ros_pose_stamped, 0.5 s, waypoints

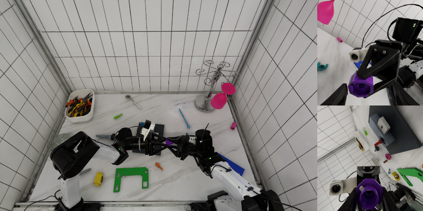R 262 -113 161, 47 81 -35, -59 -1 -81, 37. L 258 -86 168, 3 -100 0, -83 -2 56, 67. Camera -126 -65 893, 65 0 -76, 0 -100 -1
right_pose: {position: {x: 0.2623, y: -0.1132, z: 0.1609}, orientation: {x: -0.710, y: 0.411, z: 0.001, w: 0.571}}
right_gripper: {position: 0.0367}
left_pose: {position: {x: 0.2583, y: -0.0856, z: 0.1683}, orientation: {x: 0.628, y: -0.324, z: 0.343, w: 0.619}}
left_gripper: {position: 0.0670}

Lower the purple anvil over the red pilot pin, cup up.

right_pose: {position: {x: 0.2618, y: -0.1130, z: 0.1604}, orientation: {x: -0.710, y: 0.410, z: 0.000, w: 0.573}}
right_gripper: {position: 0.0000}
left_pose: {position: {x: 0.2662, y: -0.0996, z: 0.1563}, orientation: {x: 0.640, y: -0.312, z: 0.336, w: 0.616}}
left_gripper: {position: 0.0679}
